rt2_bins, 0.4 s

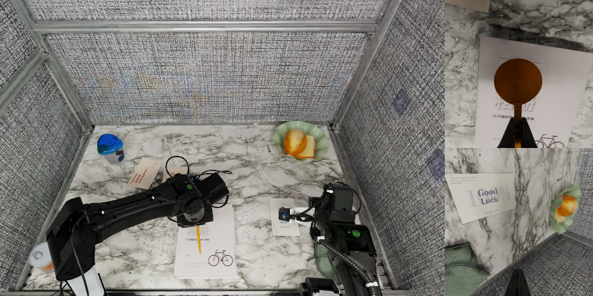R 227 -324 172, 64 -6 -77, 77 -6 64, 0. L 228 30 110, 22 1 -97, 15 -99 2, 6. Camera -124 -53 888, 64 0 -77, 0 -100 0

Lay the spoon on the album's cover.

0 128 128 128 128 128 128 255 123 94 116 129 129 111 255
